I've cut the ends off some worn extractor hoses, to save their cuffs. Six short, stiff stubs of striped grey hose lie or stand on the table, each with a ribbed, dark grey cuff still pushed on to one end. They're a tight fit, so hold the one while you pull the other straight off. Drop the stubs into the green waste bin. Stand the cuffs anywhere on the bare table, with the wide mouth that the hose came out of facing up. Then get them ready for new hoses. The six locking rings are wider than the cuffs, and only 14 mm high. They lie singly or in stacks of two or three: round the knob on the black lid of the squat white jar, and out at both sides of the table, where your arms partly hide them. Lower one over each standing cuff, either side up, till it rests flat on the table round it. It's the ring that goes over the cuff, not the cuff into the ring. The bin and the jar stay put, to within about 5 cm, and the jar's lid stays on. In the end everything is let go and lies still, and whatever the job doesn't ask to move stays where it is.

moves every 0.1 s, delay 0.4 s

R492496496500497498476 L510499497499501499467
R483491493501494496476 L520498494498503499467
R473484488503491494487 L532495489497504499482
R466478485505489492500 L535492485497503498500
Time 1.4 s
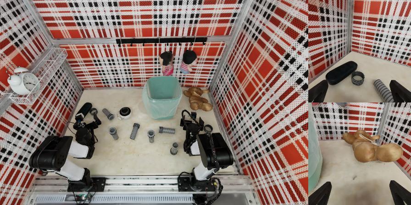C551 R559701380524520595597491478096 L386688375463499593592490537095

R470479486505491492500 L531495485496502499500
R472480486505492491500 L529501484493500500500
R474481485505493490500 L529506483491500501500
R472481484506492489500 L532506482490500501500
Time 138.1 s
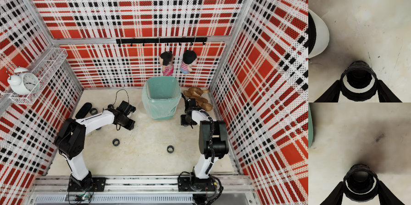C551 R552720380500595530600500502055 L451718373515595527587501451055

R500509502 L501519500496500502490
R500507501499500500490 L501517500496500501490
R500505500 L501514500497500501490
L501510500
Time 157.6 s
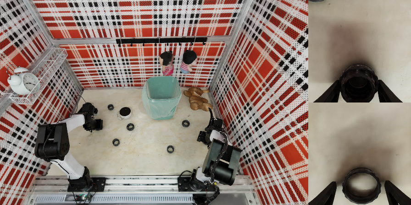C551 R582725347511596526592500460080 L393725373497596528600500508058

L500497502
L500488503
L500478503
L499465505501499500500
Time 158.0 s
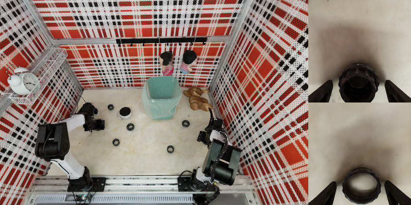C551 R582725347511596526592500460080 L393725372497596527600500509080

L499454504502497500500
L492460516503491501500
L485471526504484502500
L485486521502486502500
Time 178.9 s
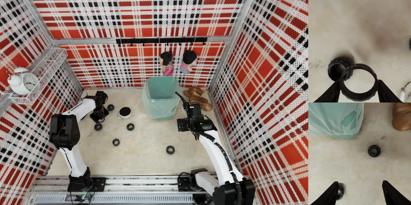C551 R540682357490583556598500518072 L400713380477597512561505579055

L522493476506508498490
L524495470506509498490
L526493471506510498490
L523493474506510498490
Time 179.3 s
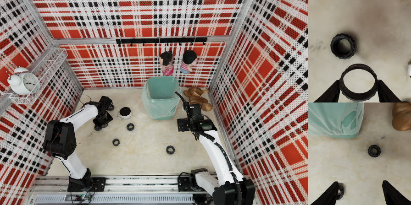C551 R540682357490583556598500518072 L410711371479596517568502573055

L520494476506509498490
L518496477506509498490
L517497478505508498490
L516497480505508498490
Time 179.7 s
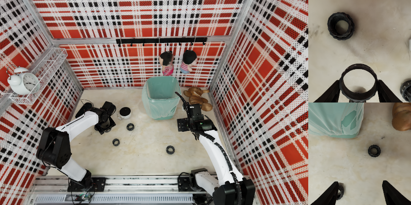C551 R540682357490583555598500518072 L417710362482596521575500566055

L515497481505508498490
L513498482505507498490
L512499483505507498490
L511500485505507498490
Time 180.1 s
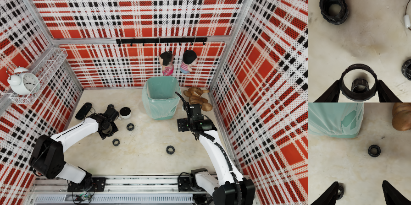C551 R540682357490583555598500518072 L423710354485596525582498557055

L511501486504507498490
L507500491504505498490
L505502494504505498490
L504505495504505498490
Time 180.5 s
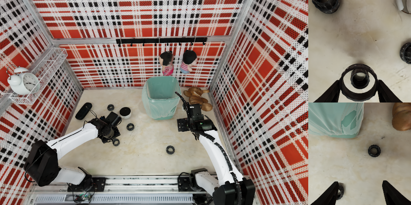C551 R540682357490583555598500518072 L427709348488595529587496549055

L504505495503505498490
L504505497503504498490
L503505500503503498490
L502506500503502498490
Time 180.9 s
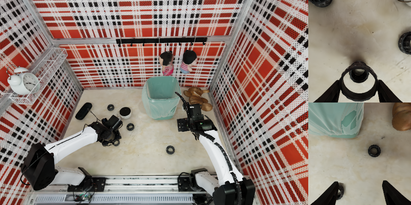C551 R540682357490583555598500518072 L430710345491595531590494544055

L502507500503502498490
L502507500502502498490
L502505500502502498490
L502503500
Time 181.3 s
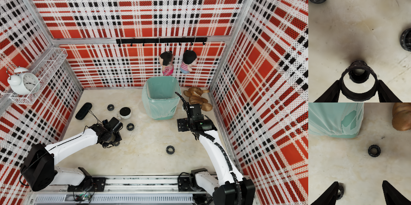C551 R540682357490583555598500518072 L430713344492594532591494542055

L501503499
L500503498
L500503497
L501501498
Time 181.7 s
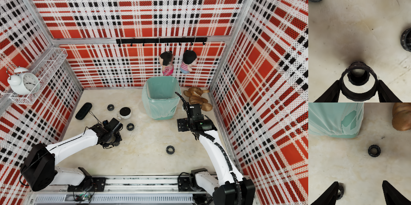C551 R540682357490583555598500518072 L431714345493594533591493542055

L502498500
L502497501
L502499500
hold
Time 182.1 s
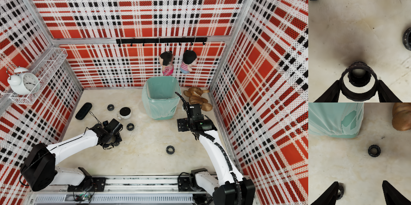C551 R540682357490583555598500518072 L430715344492594533591493541055

hold
hold
L503501498
L506502498500502500490
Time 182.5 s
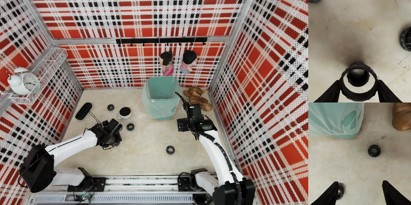C551 R540682357490583555598500518072 L430714345494594535591491540055

L505505498499502501490
L502508498498501502490
L499510498496500503490
L498513497495500504490
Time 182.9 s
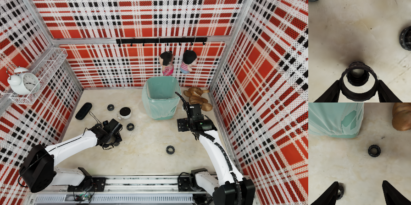C551 R540682357490583555598500518072 L431714344494594534591491540055

L498511497496500503490
L499510497496500503490
L499511497496500503490
L498513497495500504490
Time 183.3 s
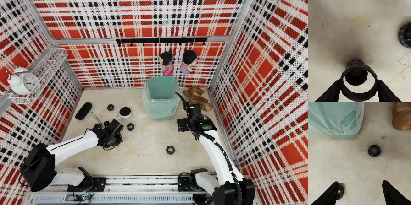C551 R540682357490583555598500518072 L432715344494594534592492538055

L498513497495500504490
L499511497496500504490
L500511498497500503490
L500511500497500503490
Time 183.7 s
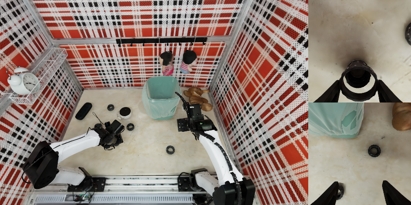C551 R540682357490583555598500518072 L431718343492595531592495539055

L500512501497499503490
L499513501497499503490
L500512501497499502490
L500509502
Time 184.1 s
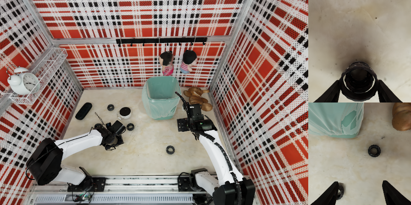C551 R540682357490583555598500518072 L431721342490596528592499538055

L499507501
L499505500
L499504500
L498504499
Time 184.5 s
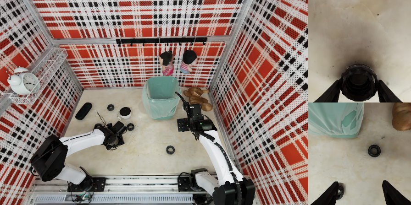C551 R540682357490583555598500518072 L432724343488596526592501538055

L498504499
L499504499
L499502499
hold
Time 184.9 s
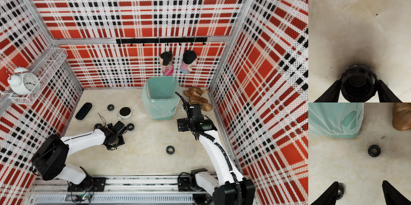C551 R540682357490583555598500518072 L432724343489596526592501538055

hold
hold
L500500500500500501526
L500500500500500501526
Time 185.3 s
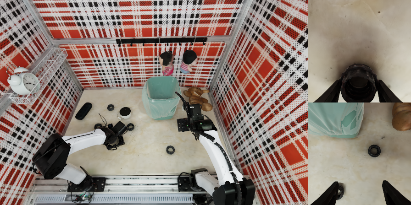C551 R540682357490583555598500518072 L432725343488596525592502538055

L499500500500500501523
L499498501
L500498501
L500498501
L500492502
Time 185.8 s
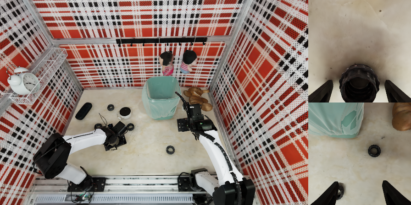C551 R540682357490583555598500518072 L432725342487596524592503538080

L500487502
L500478502
L501471503
L500467502
L499466500
L496469497
L495471495
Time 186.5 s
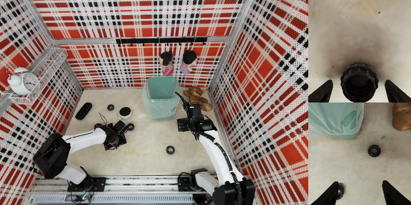C551 R540682357490583555598500518072 L432723343487596523592503538080

L495472494
L495473494
L496475494
L496476494
